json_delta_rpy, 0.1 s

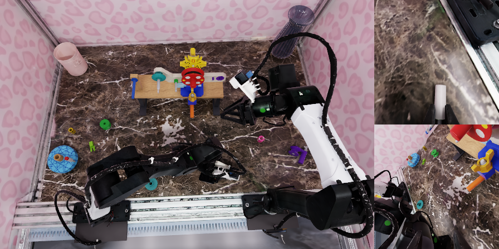R 272 -135 240, 8 86 -50, 67 -42 -62, 36. L 109 -145 13, -26 -65 -71, -92 38 -1, 11. Camera 5 -2 879, 34 -1 -94, -4 -100 0

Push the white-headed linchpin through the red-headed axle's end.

{"left": {"position": {"x": 6.1, "y": 5.4, "z": 11.0}, "rotation": {"roll": -1.5, "pitch": -2.2, "yaw": 0.7}, "grip": 0.00}}
